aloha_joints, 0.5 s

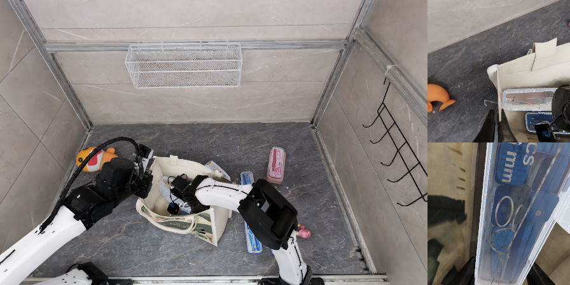R joints 53 115 78 -54 -3 -22, 209 -9 23, -6 2 -100, 96 -26 -6, 55. L joints -33 59 52 -30 -13 0, 294 153 235, 76 -24 -61, -39 -91 -13, 3. Camera -130 -61 886, 65 0 -76, 0 -100 -1
[-0.574, 1.038, 0.912, -0.531, -0.223, -0.002, 0.03, 0.928, 2.010, 1.368, -0.950, -0.052, -0.379, 0.60]

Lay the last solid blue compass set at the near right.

[-0.574, 1.038, 0.912, -0.532, -0.222, -0.001, 0.00, 0.888, 1.963, 1.495, -1.156, -0.194, -0.546, 0.52]
